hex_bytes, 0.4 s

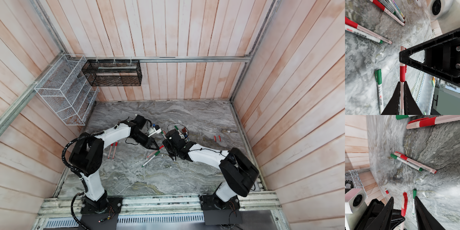R -40 799 420, -45 72 52, 47 69 -54, 42. L -92 799 392, 73 65 -23, 47 -71 -53, 8. Camera 889, 0 78 63, 100 0 0

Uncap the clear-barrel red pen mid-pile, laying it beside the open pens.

81A81B80F80B7F380EFFF7F57FE7FB80C801804FFF
